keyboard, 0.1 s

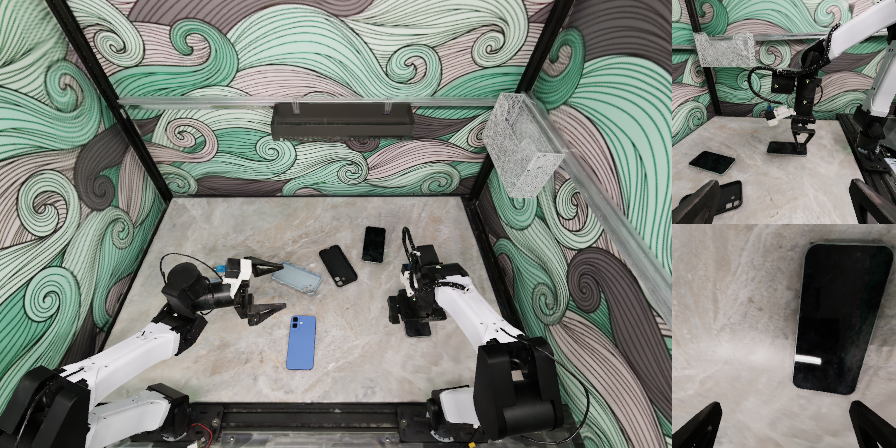R 187 808 365, -14 98 11, 98 12 13, 92. L -126 631 356, 99 -2 15, 15 3 -99, 93. Camera 885, 0 76 65, 100 0 0

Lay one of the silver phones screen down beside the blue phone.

R> d6 f1 w10 i1 e1 l1
